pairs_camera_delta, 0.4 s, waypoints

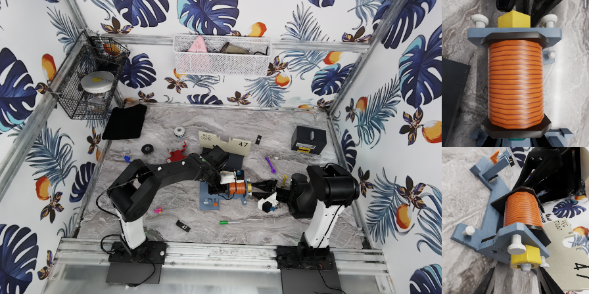R 142 179 964, -92 -15 35, 0 -92 -38, 43. L 16 170 951, 43 50 76, 6 82 -57, 26. Camera 936, 2 -56 -83

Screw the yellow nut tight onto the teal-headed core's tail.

R: position x=+2 y=-9 z=-4 rotation rx=+6.2 ry=+0.3 rz=-0.1 grip=+2 | L: position x=+0 y=+0 z=+0 grip=-13
